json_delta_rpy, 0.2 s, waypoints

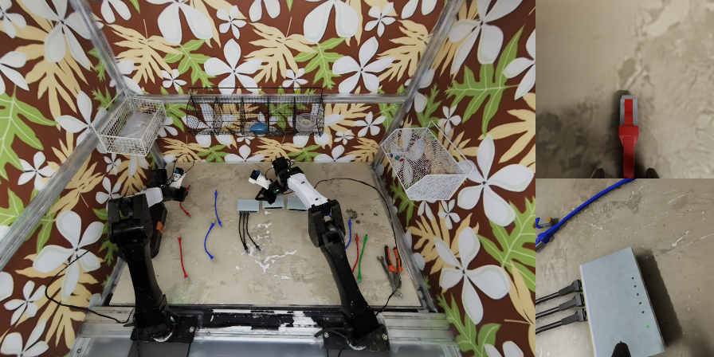R 488 31 68, 0 73 -69, 94 -23 -25, 0. L 552 398 17, 62 -12 -78, -20 -98 0, 24. Camera -97 -48 886, 65 4 -76, 4 -100 -2

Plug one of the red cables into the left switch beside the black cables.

{"left": {"position": {"x": 8.7, "y": -2.6, "z": -2.3}, "rotation": {"roll": -0.1, "pitch": -1.0, "yaw": -0.1}, "grip": 0.26}}
